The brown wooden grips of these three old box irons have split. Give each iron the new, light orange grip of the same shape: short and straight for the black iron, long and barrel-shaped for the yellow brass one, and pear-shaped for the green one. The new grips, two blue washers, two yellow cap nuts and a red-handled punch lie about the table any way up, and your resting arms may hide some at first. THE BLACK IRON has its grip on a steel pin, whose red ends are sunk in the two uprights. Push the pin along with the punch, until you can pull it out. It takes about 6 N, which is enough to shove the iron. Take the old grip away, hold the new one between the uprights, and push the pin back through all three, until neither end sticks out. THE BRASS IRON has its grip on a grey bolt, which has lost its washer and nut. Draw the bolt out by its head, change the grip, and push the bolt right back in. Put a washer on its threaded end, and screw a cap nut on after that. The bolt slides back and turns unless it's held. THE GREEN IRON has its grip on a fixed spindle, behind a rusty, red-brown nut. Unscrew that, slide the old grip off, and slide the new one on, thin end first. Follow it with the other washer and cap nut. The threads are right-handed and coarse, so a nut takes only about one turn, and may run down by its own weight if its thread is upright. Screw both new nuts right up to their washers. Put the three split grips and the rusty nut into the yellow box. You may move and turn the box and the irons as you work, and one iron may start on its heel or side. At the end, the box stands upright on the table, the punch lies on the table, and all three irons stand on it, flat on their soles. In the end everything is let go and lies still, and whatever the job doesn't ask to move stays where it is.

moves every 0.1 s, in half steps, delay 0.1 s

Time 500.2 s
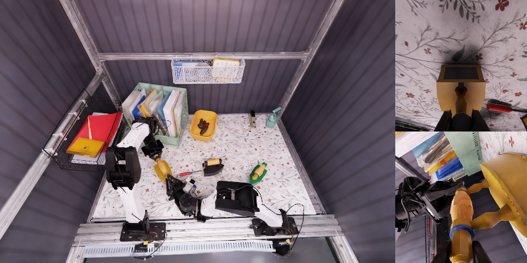C551 R463696325440499580466591476019 L443697359510598485582500557021

R504504507501502496504
R502504507
R502504507501502496490
R502504507
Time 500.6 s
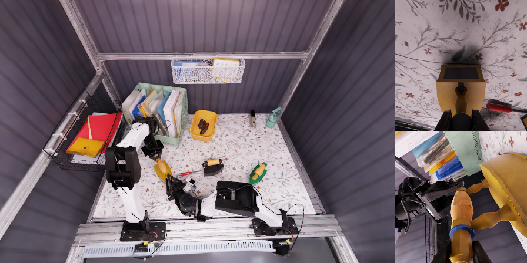C551 R463696325440499580466591476019 L443697359510598485582500557021

R503504505
R503504505501502496504
R503504505
R503502503501502496490
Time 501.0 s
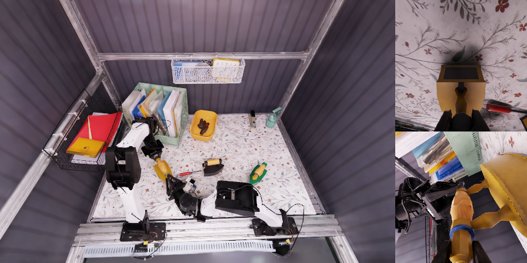C551 R463696325440499580466591475019 L443697359510598485582500558021

R503504503
R503504503501500496504
R503502503
R502502501501500496490
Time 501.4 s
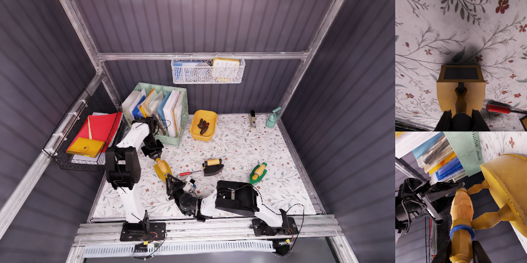C551 R463696325440499580466591475019 L443697359510598485581500558021

R502504501
R502502501501500496504
hold
R502502501501500496490
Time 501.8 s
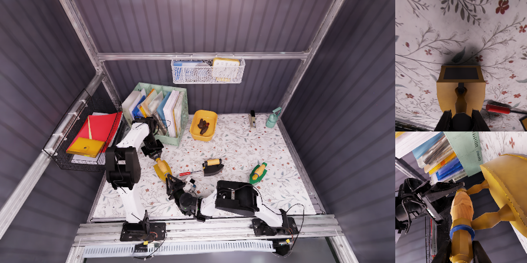C551 R463696326440499580466591475019 L443697359510598486581500558021

hold
R502502501501500496504
R502502501501500496516
R502502501501500498516
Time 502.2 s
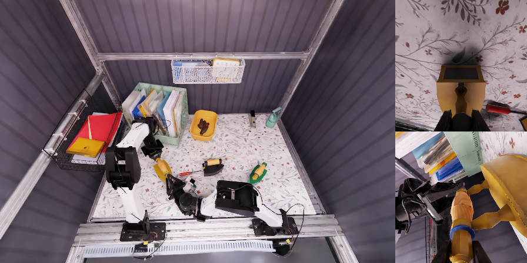C551 R464696326440499580466591476021 L443697359510598486581500558021

R501502498501500498511
R487492473501492504500
R479488460502488507500
R481488465500488508500
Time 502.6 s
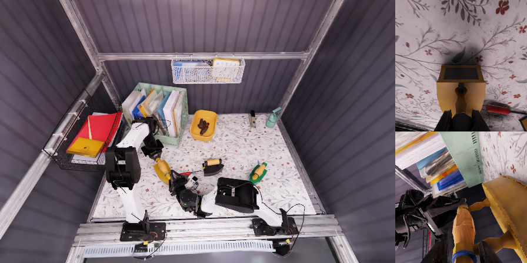C551 R466697330445502583469592478034 L443697359510598486581500558021

R487488475515490486500
R494488486532494464500
R497488491556496427500
R497488489574498401500
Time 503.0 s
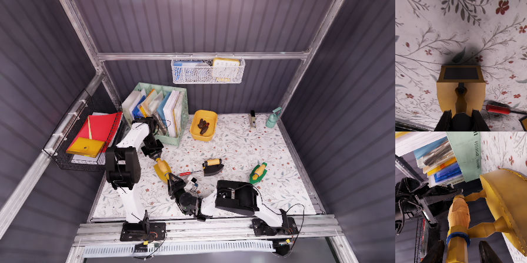C551 R465697327442501581480597484034 L443697359510598486581500558021

R497490489586498382500
R499490491593498372500
R500490494597500367500
R501488498600500365500
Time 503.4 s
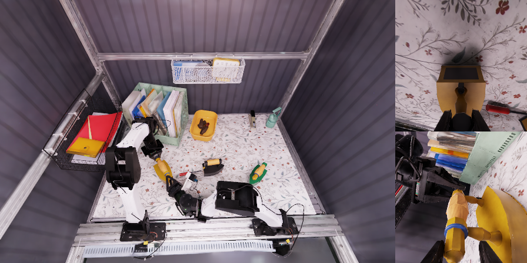C551 R466698326441503581535591523034 L443697359510598486581500558021

R499488498600500363500
R499488498600500363500
R499488498597500368500
R498488499592500375500
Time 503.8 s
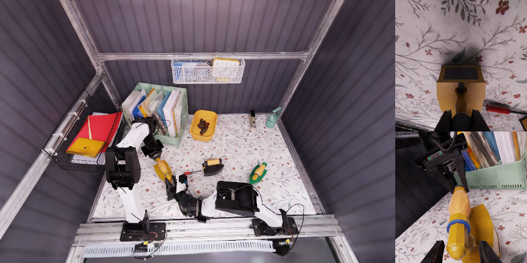C551 R467697327442504582578530554034 L443697359510598486581500558021

R498486499573500405500
R498486499552500432500
R498488499533500462500
R498488499518500482500
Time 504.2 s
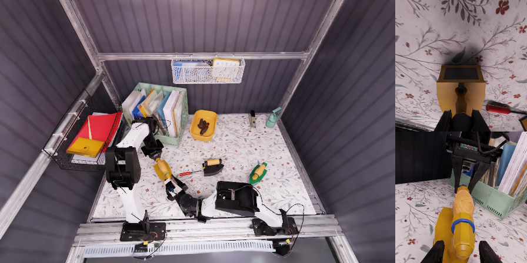C551 R467696327443504582578471555034 L443697359510598486581500558021

R498488499508500494478
R498488499504500501478
R498488499501500504488
R497488497501498504493
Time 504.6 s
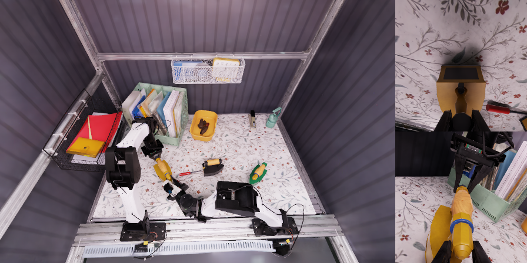C551 R467695327444503583576463553019 L443697359510598486581500558021

R497488497501498504493
R497490497501498504493
R497490497489498524490
R497490497475498541490
R498490501453498571504
R498490506434498601500
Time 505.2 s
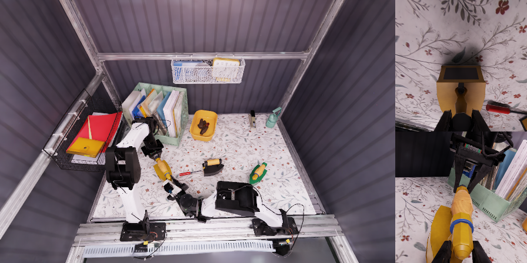C551 R467695327444503583578468554019 L443697359510598486581500558021

R498488506419500622500
R500488506413500628500
R501488509409502633500
R501488509406502637490
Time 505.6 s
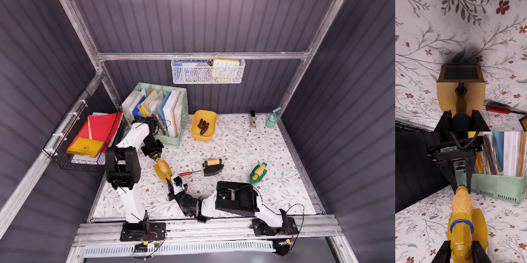C551 R467696326442504581580522556020 L443697359510598486581500559021

R503488511406502638490
R503488511406504637490
R506488514414504624504
R506490514421504616500
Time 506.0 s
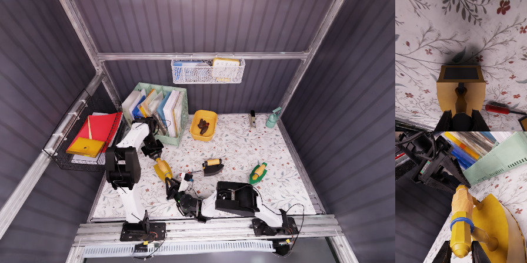C551 R465697325439502579551578537019 L443697359510598486580500559020

R507490517437506590500
R508492515455508566490
R511494518471510539504
R513496519482512526500
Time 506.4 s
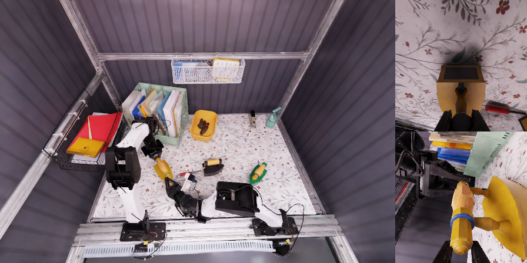C551 R464697324437501577518597514018 L443697359510598486581500559020

R513498521486512519500
R514498521490512514500
R514498521493512510500
R514498521496512507500
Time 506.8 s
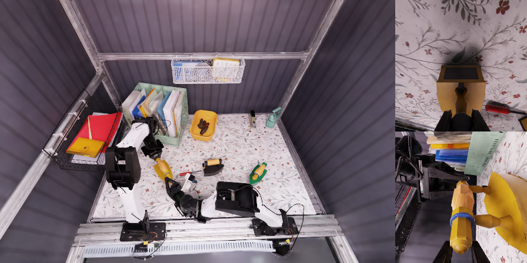C551 R463697323436500577511599508017 L443697359510598486581500559020

R514498521497512503500
R513498519500512500500
R513498519501510498500
R513500519501510498500
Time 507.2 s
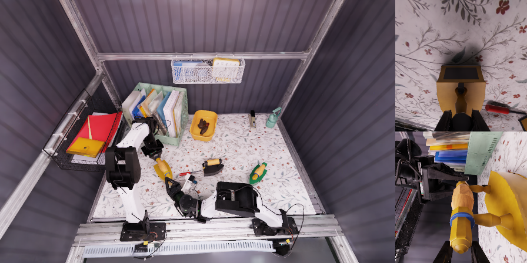C551 R463696323437500577508599506017 L443697359510598486581500559020

R513500519501510498500
R514500517501510498500
R512500516501508498500
R512500516501508498500
R512500516501508498500
R512500516501508498500
R512500516501508498500
R512500516501508498500
R512498516502508499500
R512500514502506499500
R512500514502506499500
R512500514501506498500
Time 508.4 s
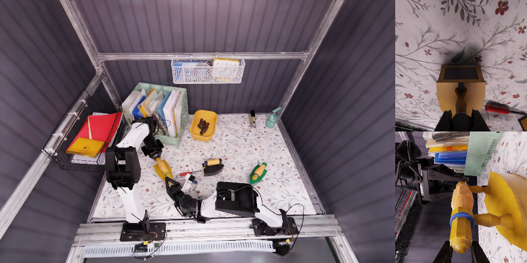C551 R463696324438501578508599506017 L443697359510598486581500559020

R512500514501506498500
R510500514501506498500
R510500514501506498500
R506500506501504498500
R501502498501500498500
R499502496
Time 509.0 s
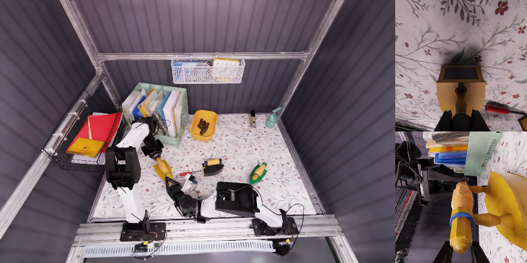C551 R463696324438501578508600505017 L443697359510598486581500559020

R498502493501498498500
R498502493501498498516 L500500500500500500520
R498502493501498498516 L500500500500500500520
R491502487501494496511 L501500498498494499514
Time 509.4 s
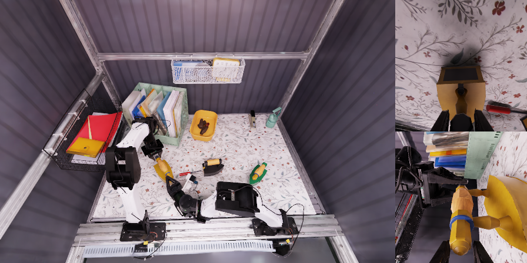C551 R466696326443501582507600504027 L443697360510599487583499555032

R469500459503476497500 L504498493496488499500
R453500442503468497500 L504498493494486498500
R446500436503464497500 L504498493494486498500
R449500441503464497500 L504498493494486498500
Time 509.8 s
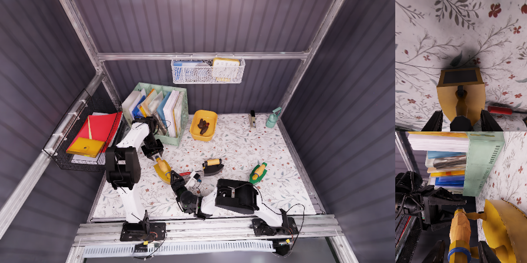C551 R469697331451501587507600503032 L443697360509599488584499554039

R456500453503468497500 L504498493496490499500
R476498461502476499500 L502484488492494500500
R497494463502482501500 L499470483490498499500
R512498447502484499500 L496448507507512496500
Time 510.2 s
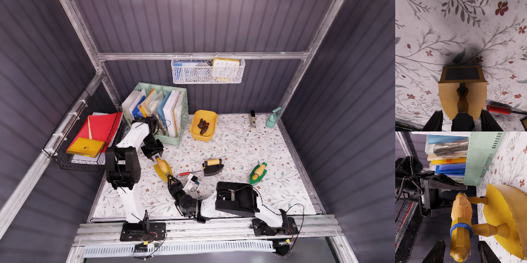C551 R467697325444501583508600504032 L443696359509599486582501558039

R522498436501486498500 L493434531525528495500
R514488448501488502500 L488434526549554496500
R506476466500490506500 L483430514571576499500
R509462484501494517500 L480434477584590507500
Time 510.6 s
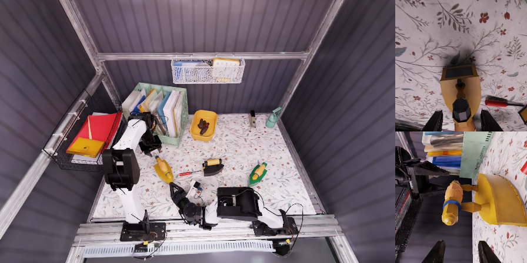C551 R470700317440502580511599505032 L441689362510599495588494547039

R518454489503496526500 L475438465590598515500
R531452482500498513500 L477440451581588523500
R537452476499498496500 L481438446572576526500
R520422468501494490500 L488438463556556523500
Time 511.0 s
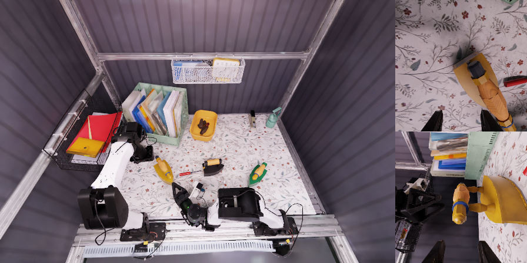C551 R474696315441499581506600505032 L438679348510596526599488507039

R498398466501492490500 L492442472544540520500
R487418473500490492500 L497462497529526513500
R486450479500490492500 L500484506519518508500
R485486487499492489500 L502494513511514503500
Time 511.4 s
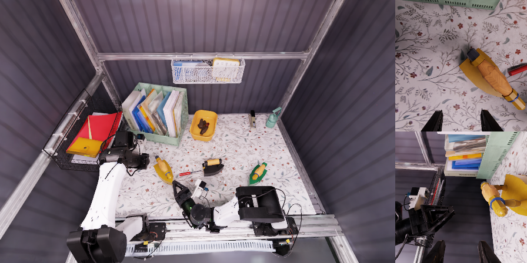C551 R476680311441498581504600505032 L437670341507590543599497489039

R486502492499492489500 L504496514510510501500
R486498492500492494500 L504494516510508501500
R486490492501492498500 L504496516510508501500
R488488492500492500500 L502494513510506501500
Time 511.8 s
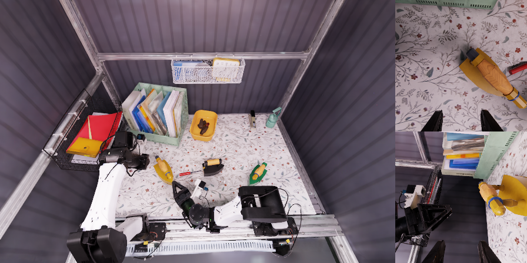C551 R476681311441501580509599505032 L437670341508590543599498486039

R488486492500492500500 L501494509508504500500
R490486493499494502500 L500494506506502500500
R490488493499494502500 L501494502
R492494493
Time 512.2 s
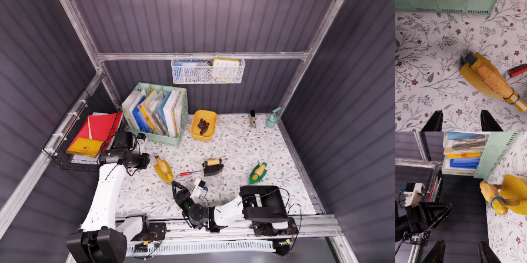C551 R475679311440501580509599505032 L438670342509588546599499483039

R495502496
hold
hold
hold
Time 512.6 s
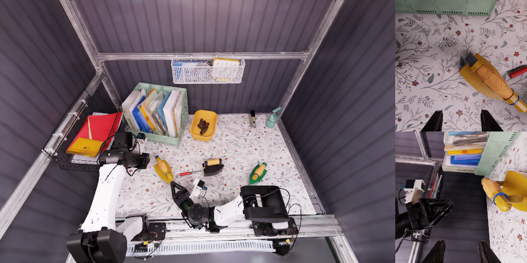C551 R474679310438501579509599506032 L438669342509588547599499483039

hold
hold
hold
hold
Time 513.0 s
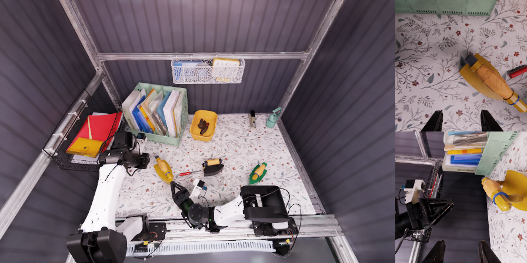C551 R474679310438501579509599505032 L438669342509588547599499483039

hold
hold
hold
hold
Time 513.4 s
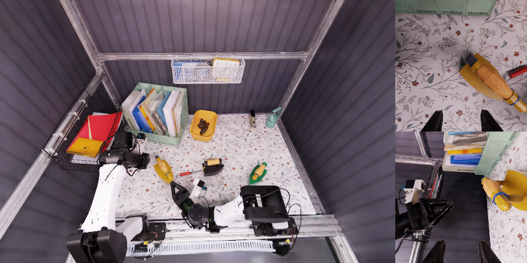C551 R474679310438501579508599505032 L438669342509588547599499483039

hold
hold
hold
hold
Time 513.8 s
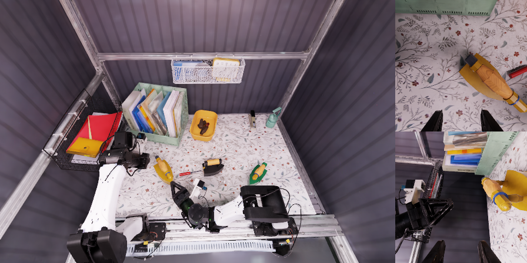C551 R474679310438501579508599505032 L438669342509588547599499483039

done
